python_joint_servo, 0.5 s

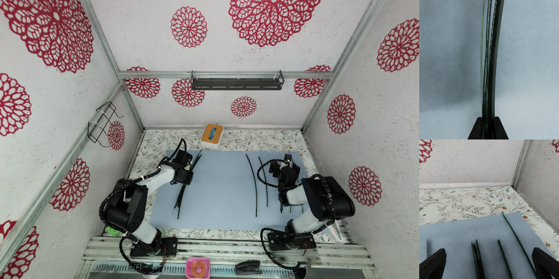R joints 1 91 12 59 21 1, 351 -357 100, 90 -34 -26, -33 -94 10, 93. L joints -23 91 52 -32 -1 -4, 307 174 59, 33 -12 -94, -35 -94 0, 13. Camera -155 46 901, 66 -1 -75, -4 -100 -2
right.servo_j([0.016, 1.580, 0.217, 1.035, 0.375, 0.013])
right.gripper.move(0.093)
left.servo_j([-0.400, 1.589, 0.916, -0.559, -0.023, -0.063])
left.gripper.move(0.013)

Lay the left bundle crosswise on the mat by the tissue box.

left.servo_j([-0.382, 1.987, 1.433, -0.794, 0.236, 0.756])
left.gripper.move(0.009)
